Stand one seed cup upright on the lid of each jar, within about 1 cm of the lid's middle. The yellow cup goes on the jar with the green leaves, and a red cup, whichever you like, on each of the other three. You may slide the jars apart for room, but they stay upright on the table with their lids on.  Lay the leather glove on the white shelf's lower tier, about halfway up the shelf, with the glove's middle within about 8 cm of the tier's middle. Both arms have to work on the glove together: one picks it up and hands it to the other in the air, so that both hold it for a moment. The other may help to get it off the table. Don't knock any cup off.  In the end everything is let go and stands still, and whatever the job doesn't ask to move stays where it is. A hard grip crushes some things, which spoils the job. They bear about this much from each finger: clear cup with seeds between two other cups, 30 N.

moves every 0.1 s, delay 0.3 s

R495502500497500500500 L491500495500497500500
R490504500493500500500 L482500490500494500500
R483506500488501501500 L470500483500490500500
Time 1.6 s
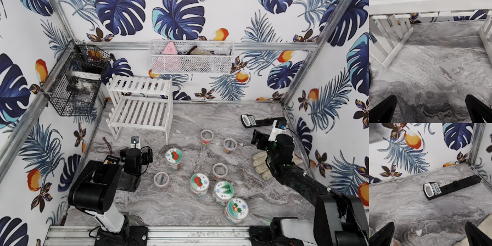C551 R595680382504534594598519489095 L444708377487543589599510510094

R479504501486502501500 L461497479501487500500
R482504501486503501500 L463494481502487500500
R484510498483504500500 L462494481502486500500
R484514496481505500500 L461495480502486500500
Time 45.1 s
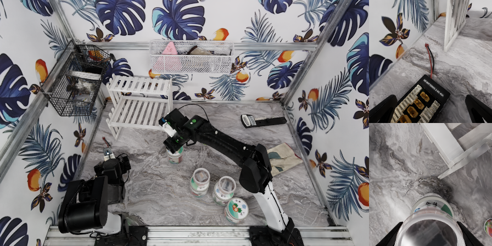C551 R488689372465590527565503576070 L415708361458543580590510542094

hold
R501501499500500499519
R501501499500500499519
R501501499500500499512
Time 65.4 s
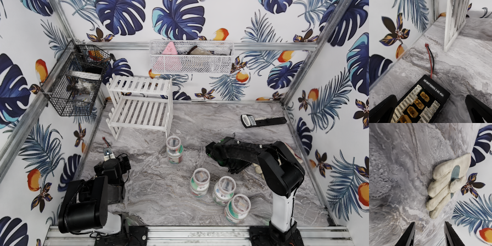C551 R577709355573566520563425519038 L415708361458543580590510542094

R508500501501501487495
R507499501500501488500
R507497502500500489500
R506495501500500490500
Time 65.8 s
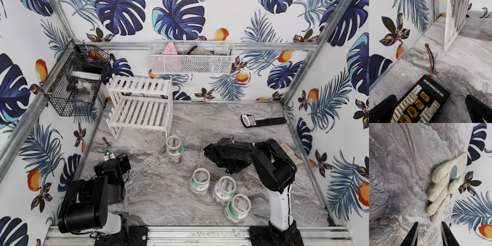C551 R577711357577561520559421515031 L415708361458543580590510542094

R506493500499499491500
R505492500499499492500
R505492499498499492500
R505493499498499492500
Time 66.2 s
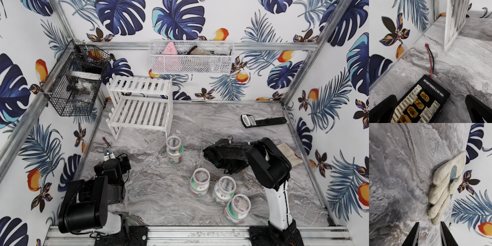C551 R578713357579558520556418513029 L415708361458543580590510542094

R505493499498499492500
R504494498498499493500
R503495498498499495500
R502496498499499497500
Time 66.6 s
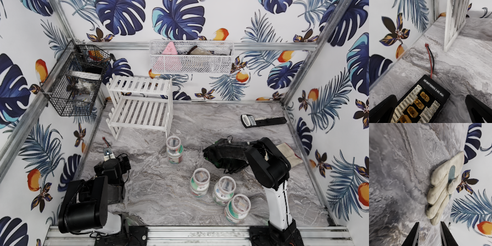C551 R578712358581556520554417512029 L415708361458543580590510542094

R501498499
hold
hold
hold
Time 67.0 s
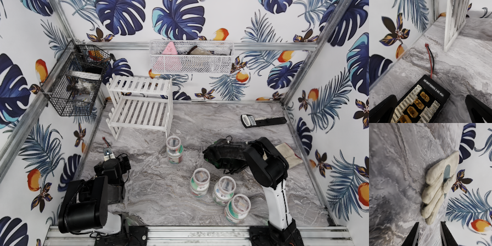C551 R579711357583552520550415514029 L415708361458543580590510542094

hold
R500505500
R502509500
R505518500499501501500
R508527501
R512531502499502501500
R514531503
R517522506
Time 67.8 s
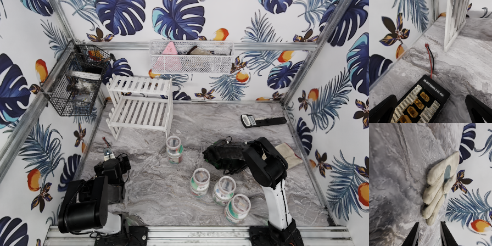C551 R579713357583552520550415514029 L415708361458543580590510542094

R518515507
R520515506501502504500
R521515505502503506500
R520514505502504508500
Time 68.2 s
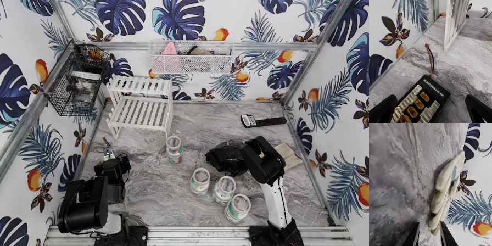C551 R584718358585548520546412516028 L415708361458543580590510542094

R519514505502504509500
R518514505501504509500
R518514505501503509500
R518514504500503509500
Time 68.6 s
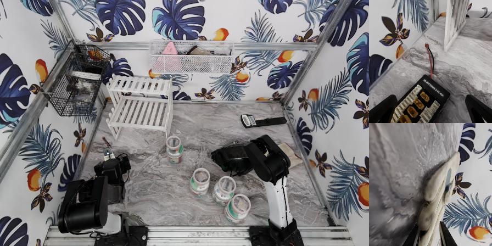C551 R592718360587545521543411515027 L415708361458543580590510542094

R519514504500503510500
R519514505500502510500
R518514505500502510500
R517514505500502510500
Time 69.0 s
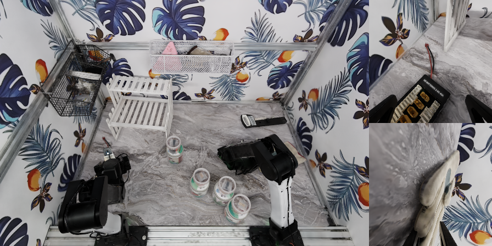C551 R598718361587545520542411515027 L415708361458543580590510542094

R515514505500502509500
R511514504501501510500
R509514503501501510500
R507514503501501510500
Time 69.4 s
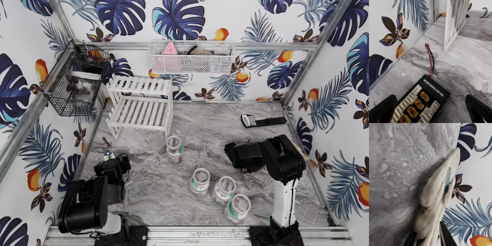C551 R605718363587545519543411514027 L415708361458543580590510542094

R507514503500501510500
R507514502500501510500
R505514501500501510500
R505514501500501510500
